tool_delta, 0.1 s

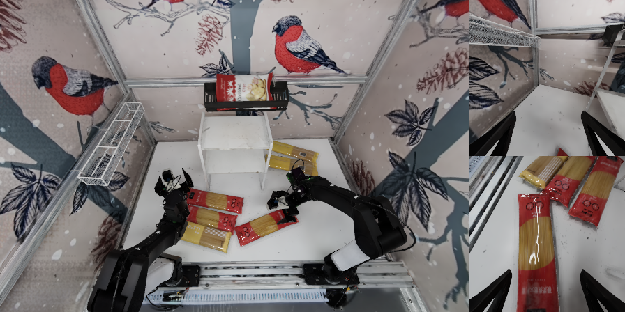R 169 816 349, -59 80 -12, -29 -7 96, 94. L -273 675 455, -38 1 92, 92 -4 38, 94. Camera 900, -1 77 64, 100 1 0

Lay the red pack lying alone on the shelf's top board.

R506484508511502499500 L500500500
